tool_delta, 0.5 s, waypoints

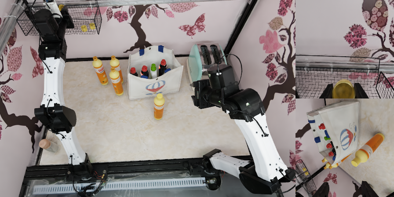R 170 602 379, -33 72 61, 9 67 -74, 46. L -379 467 718, -10 -3 99, 100 0 10, 27. Camera 962, -2 87 50, 100 2 0

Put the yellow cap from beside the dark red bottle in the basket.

R503499498501501500501 L458498522501487500473
